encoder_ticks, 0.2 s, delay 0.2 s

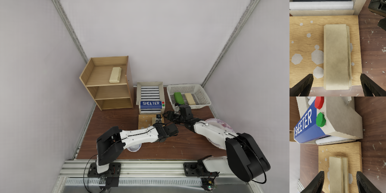R joints 18 83 39 1 -23 43, 336 -123 96, 50 58 -64, -4 -72 -69, 52. L joints -68 112 82 -46 -29 -62, 233 -46 79, 53 -1 -85, -3 -100 -1, 87. Camera -42 39 795, 64 1 -77, 0 -100 -1
2254,2997,2495,2057,1785,2540,52,1269,3318,2978,1524,1713,1337,87

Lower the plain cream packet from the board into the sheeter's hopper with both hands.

2254,2997,2495,2057,1785,2540,52,1259,3360,2938,1590,1706,1312,88
